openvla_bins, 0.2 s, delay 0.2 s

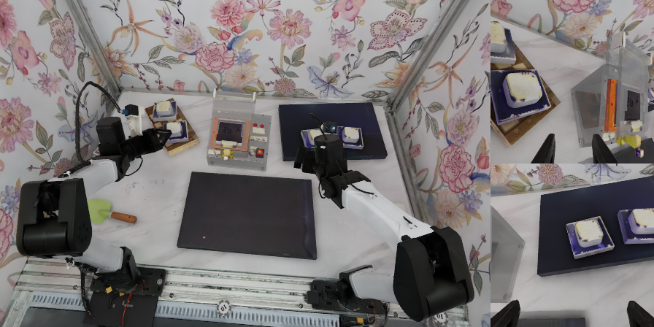R 214 -28 873, 4 -35 94, 99 14 1, 94. L -255 -93 910, 54 -41 74, 77 -10 -63, 34. Camera 865, 1 -55 -83

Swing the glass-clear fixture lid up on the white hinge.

106 124 135 120 123 125 255 142 125 136 119 155 131 91
